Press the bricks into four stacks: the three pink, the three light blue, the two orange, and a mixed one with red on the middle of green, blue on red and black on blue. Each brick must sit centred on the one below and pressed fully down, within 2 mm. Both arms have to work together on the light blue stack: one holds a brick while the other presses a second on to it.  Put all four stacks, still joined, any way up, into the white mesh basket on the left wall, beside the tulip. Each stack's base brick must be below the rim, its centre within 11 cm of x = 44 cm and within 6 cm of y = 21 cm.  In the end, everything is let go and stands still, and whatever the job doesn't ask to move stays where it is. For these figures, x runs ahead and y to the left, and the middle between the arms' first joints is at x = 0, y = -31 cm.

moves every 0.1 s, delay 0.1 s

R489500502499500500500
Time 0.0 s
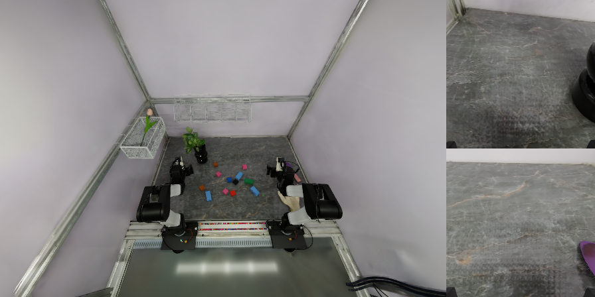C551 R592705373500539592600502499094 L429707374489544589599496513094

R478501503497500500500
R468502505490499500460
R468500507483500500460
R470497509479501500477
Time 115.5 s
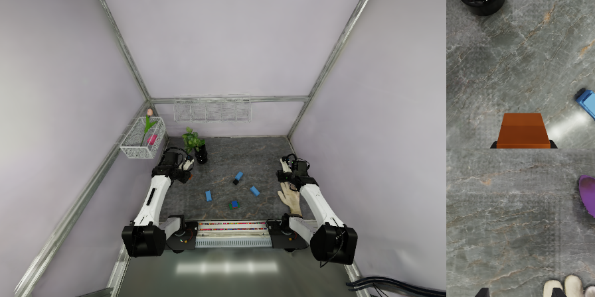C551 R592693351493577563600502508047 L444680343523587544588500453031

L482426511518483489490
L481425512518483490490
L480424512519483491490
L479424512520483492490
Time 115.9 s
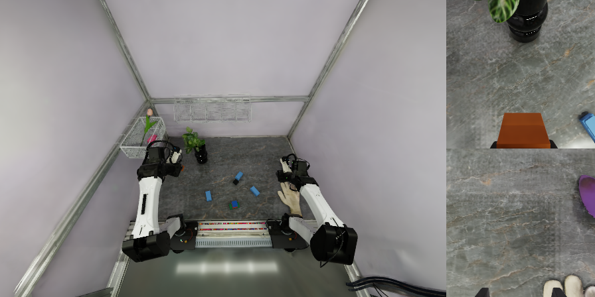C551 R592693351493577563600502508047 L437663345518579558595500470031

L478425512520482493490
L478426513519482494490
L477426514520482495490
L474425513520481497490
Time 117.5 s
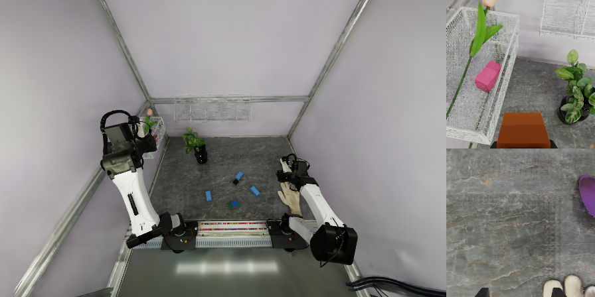C551 R592693351493577563600502508047 L415615353487552585599498516031

L500490502504500501490
L500492502503500501490
L501495501
hold
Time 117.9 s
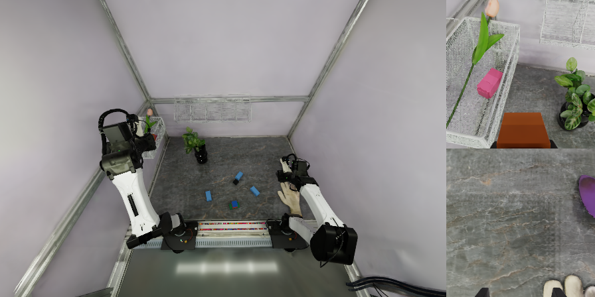C551 R592693351493577563600502508047 L415612354487548587599498516031

hold
L500502500
L500502500
L500502500
L500502500
L500502500
L500502500
L500502500
L500502500
L493505507500503500490
L485507515500506500490
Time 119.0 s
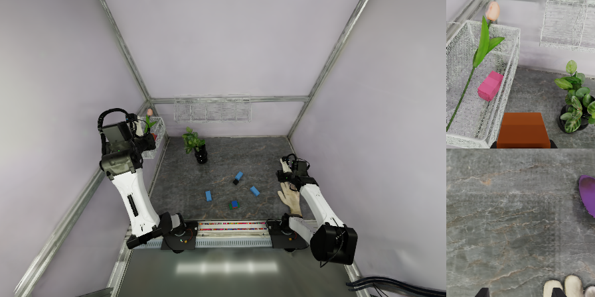C551 R592693351493577563600502508047 L415612354487548587599498516031

L477510525500511500490
L474512533500517501490
L479508533501519501490
L482501532503522502490
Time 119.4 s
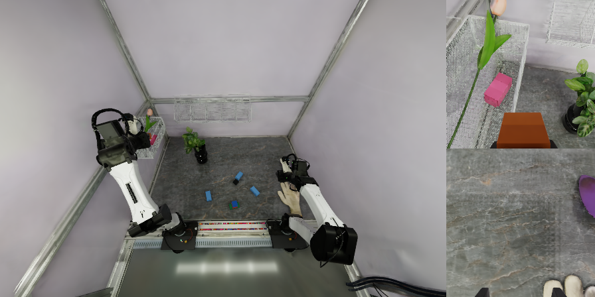C551 R592693351493577563600502508047 L405617361492552585599496512031

L484496530505523503490
L483498529505523503490
L484509528503522501490
L486516528501521500490
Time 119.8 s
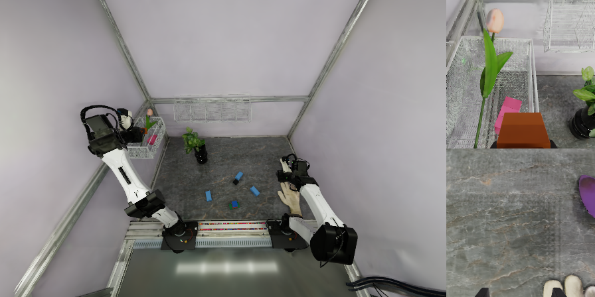C551 R592693351493577563600502508047 L395618372505549587600498496031

L490516524501518500490
L496522522499514500490
L502527518497510500490
L505522513497507500490
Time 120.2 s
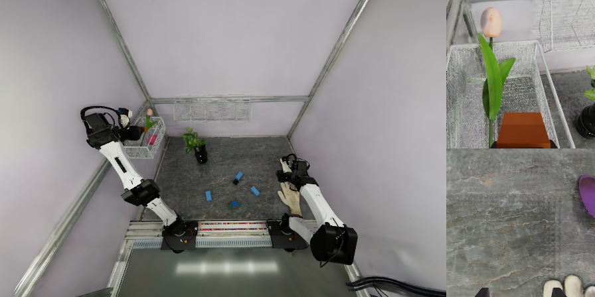C551 R592693351493577563600502508047 L389624380516550585599497483031

L505524514497505500490
L503525515497504501490
L501526515496503501490
L500520512497502502490
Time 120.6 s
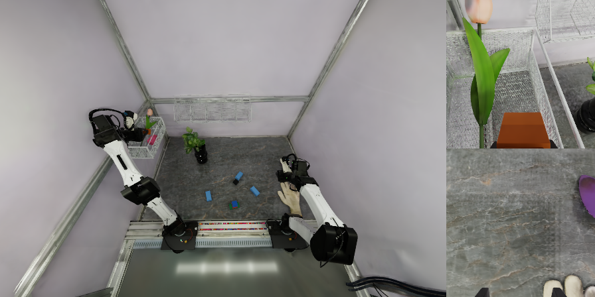C551 R592693351493577563600502508047 L391633384520554582598495479031

L499516511498502502490
L499517510498501502490
L499517509
L499515507
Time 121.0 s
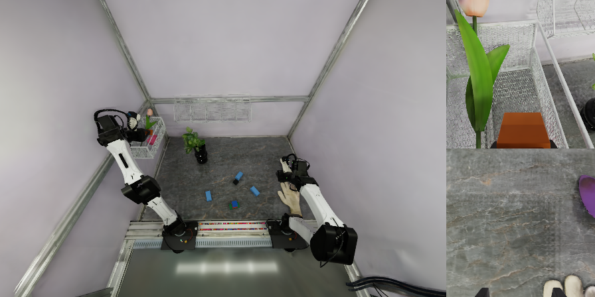C551 R592693351493577563600502508047 L390636387519555581598496479031

L500511506
L501508505500502501490
L502509505
L502506504
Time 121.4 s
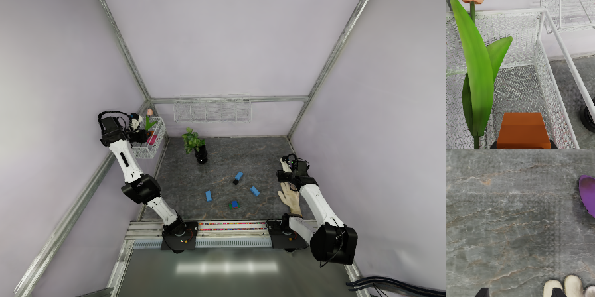C551 R592693351493577563600502508047 L390639388519556581598496480031

L502506503
L502503502
L503504501
L503504501
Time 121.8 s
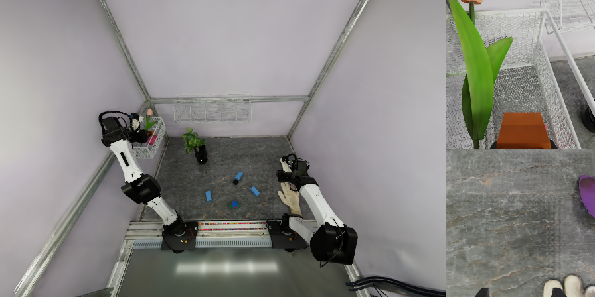C551 R592693351493577563600502508047 L390639389519556581598497479031

L503504501
L503502500
L502501500
hold
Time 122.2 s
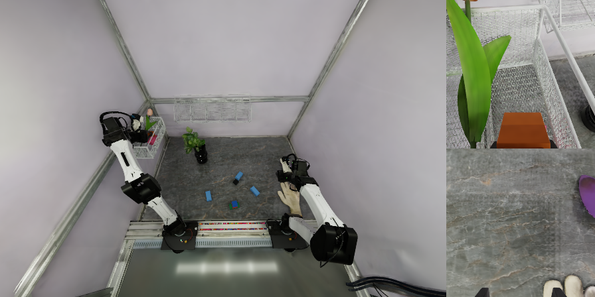C551 R592693351493577563600502508047 L390641389520556580598497478031

hold
L502500499
L502500499
L502500499
L502500499
L502500499
L502500499
L502500499
L502500499499500499514
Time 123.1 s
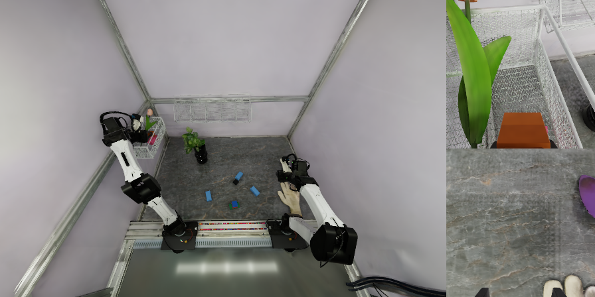C551 R592693351493577563600502508047 L390641389519556580598498478031

L502500499499500499512
L501500499499500500510
hold
L498497500
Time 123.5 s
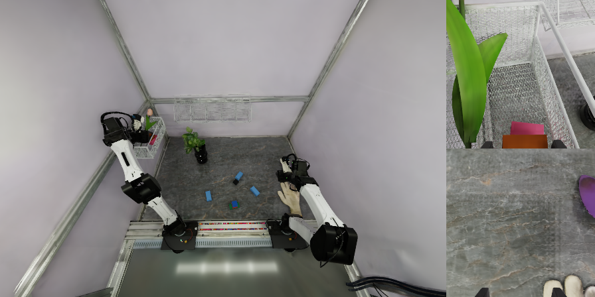C551 R592693351493577563600502508047 L391641389520557580597496478043

L498497500
L498484494503499501500
L499472488504499500500
L499463483506500500500
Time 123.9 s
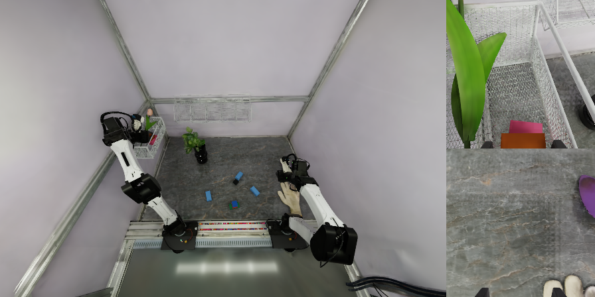C551 R592693351493577563600502508047 L391640388520557580597497478043

L499461479506500499500
L501466475505500497500
L504468473505500496500
L515478471503501496500
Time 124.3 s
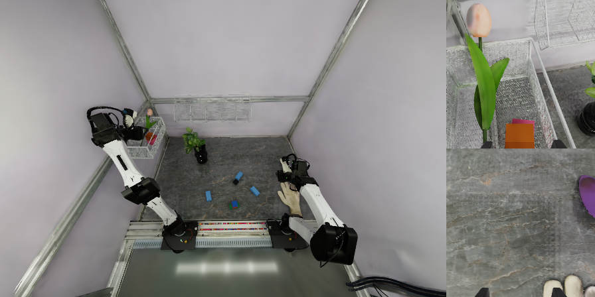C551 R592693351493577563600502508047 L391626383519550585598500478043

L525483468501501497500
L535485465
L527487474
L527498479499501498500
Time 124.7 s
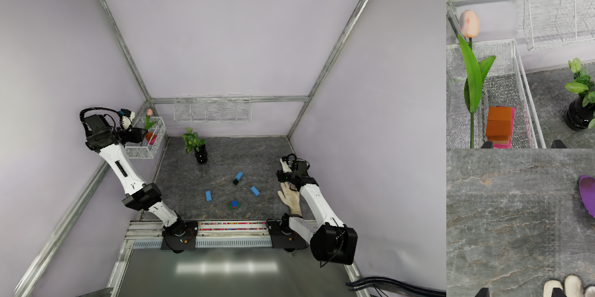C551 R592693351493577563600502508047 L397620373520548585598499478043

L529510484496502498500
L535519484494502498500
L525511488496500500500
L524511489496500502500
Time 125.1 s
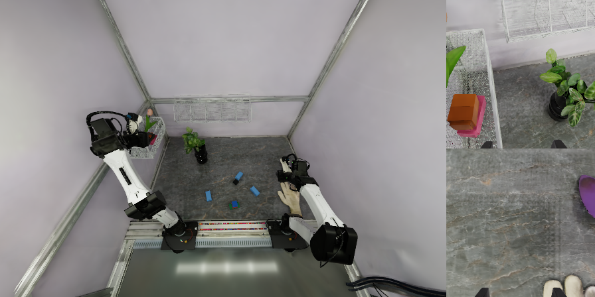C551 R592693351493577563600502508047 L409622367525551582596497473043

L523515492494500503500
L529525492491501502500
L520521494492500502500
L519522494492499503500
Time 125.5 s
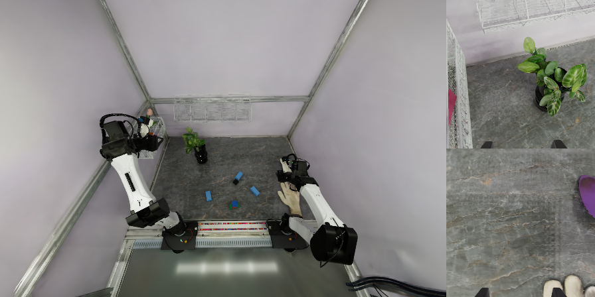C551 R592693351493577563600502508047 L421627363529557577594497467043

L520525495491499503500
L527531494490500503500
L518524496492499503500
L516523497493498504500
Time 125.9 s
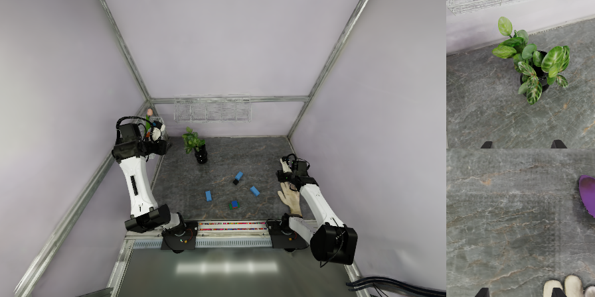C551 R592693351493577563600502508047 L430633361531563571593496463043

L517524499493498504500
L524531499491499504500
L516523500494498504500
L515522501494497505510
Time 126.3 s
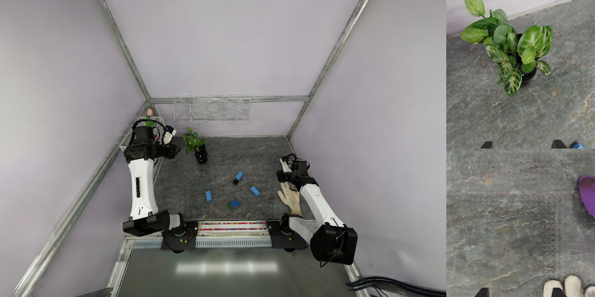C551 R592693351493577563600502508047 L441642358533571562591495458043

L517523501495498505510
L524528500493499505505
L516523501495498504500
L515522502495497505500
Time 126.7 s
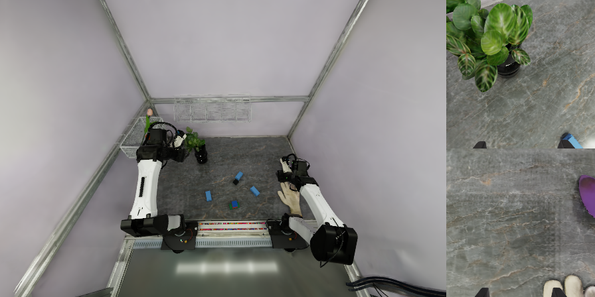C551 R592693351493577563600502508047 L448649357533576556589495454052

L517524502495497505500
L524528501493499506500
L517523502495498504500
L515524503495497505500
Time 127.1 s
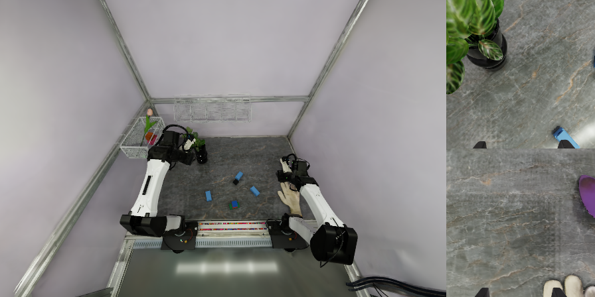C551 R592693351493577563600502508047 L457656355532581549587496450052

L518529504494497505500
L525535503492499506500
L519529505493498505500
L518529505493497506500
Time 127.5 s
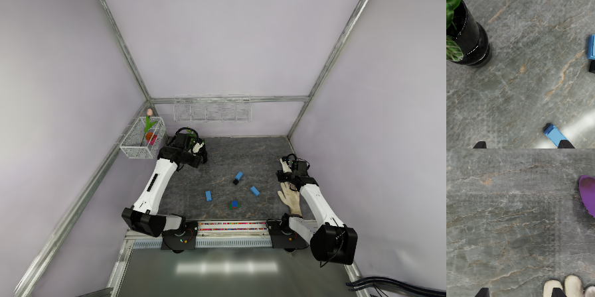C551 R592693351493577563600502508047 L467664353530586541584496446052

L520529505494498506500
L526534503493499507500
L519530503494498506500
L518530503494498506500
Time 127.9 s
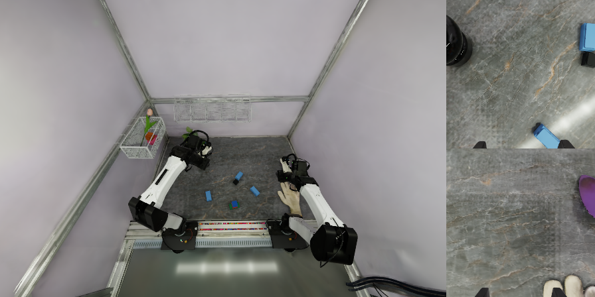C551 R592693351493577563600502508047 L475670353529590534582495443052

L519530503494498506500
L526534502493499507500
L520530502494499506500
L520529502494498507500
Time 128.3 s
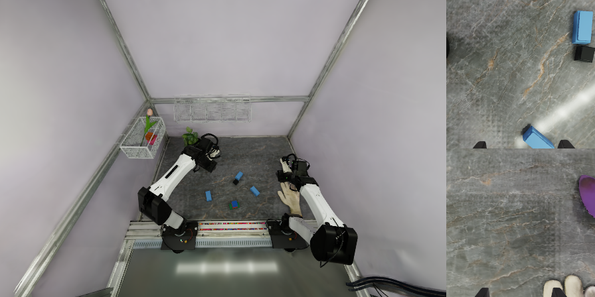C551 R592693351493577563600502508047 L483678351526593526580495440052

L521528503495499507500
L526531503494500508500
L521524504496499506500
L521522505497499506500
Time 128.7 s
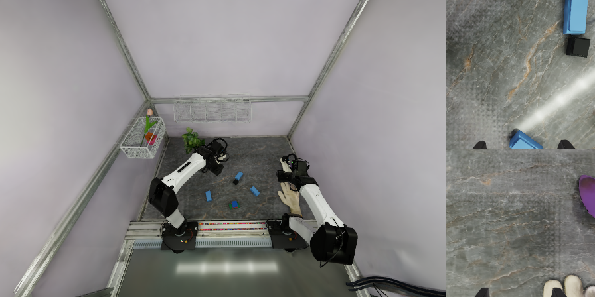C551 R592693351493577563600502508047 L492687350521596517578494437052

L523522504497499506500
L529526503496500507500
L522524502496500507500
L520525502496500508500
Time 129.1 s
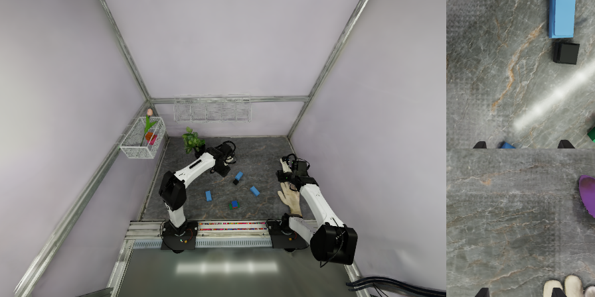C551 R592693351493577563600502508047 L501694349517598511575494434052

L521525502495500508500
L526529501494501509500
L518527497494500509500
L515527496494500509500
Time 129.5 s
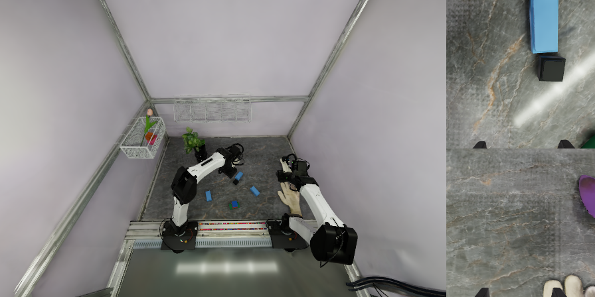C551 R592693351493577563600502508047 L512702349513599505572494431052

L512523496495499509500
L514522498495500509500
L512523496495500509500
L506521496496499509500
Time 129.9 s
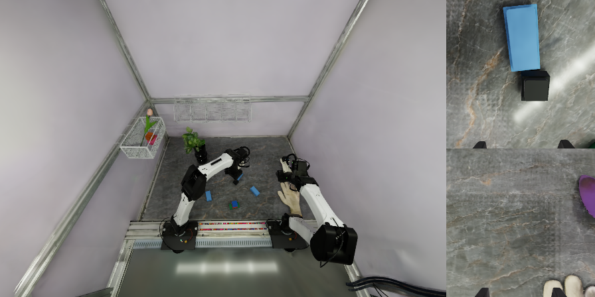C551 R592693351493577563600502508047 L519707349510599502571494429052

L502518496497499508500
L500515497497498507500
L500513498498498506500
L499513498498498506500
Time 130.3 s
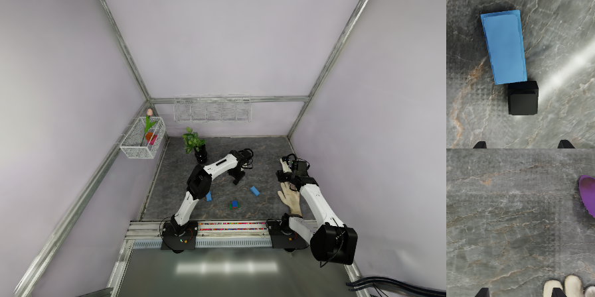C551 R592693351493577563600502508047 L522710348507600499570494428052

L499514497498498506500
L500514498498498506500
L500515498498498506500
L497513498498498506500
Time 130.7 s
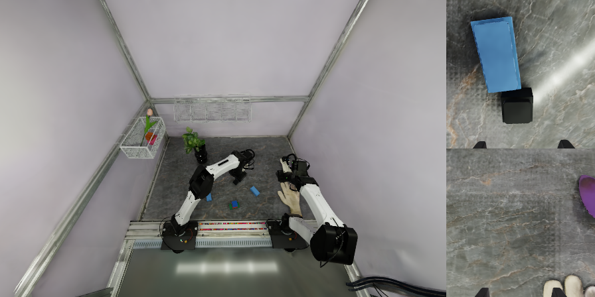C551 R592693351493577563600502508047 L525712348507600498569494428052

L495511498498498506500
L493509498499498506500
L493508498499498505500
L493508498499498505500
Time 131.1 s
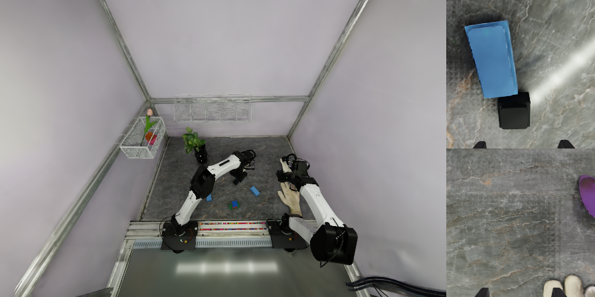C551 R592693351493577563600502508047 L525713348506600498569494428052

L493508498499498505500
L493508498499498505500
L494507499499499504500
L496504500500499503500
